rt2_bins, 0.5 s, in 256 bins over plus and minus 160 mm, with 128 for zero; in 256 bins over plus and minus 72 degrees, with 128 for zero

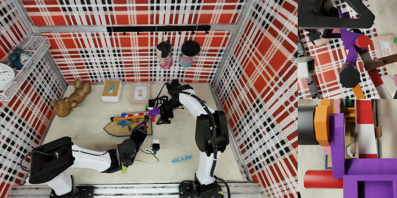R 356 -114 147, -1 59 -81, 100 5 3, 94. L 270 -35 185, 93 -35 -10, 0 27 -96, 42. Camera -133 -64 879, 64 0 -77, -1 -100 -1

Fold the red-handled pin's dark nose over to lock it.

0 128 128 128 128 128 128 1 128 128 129 128 128 128 140
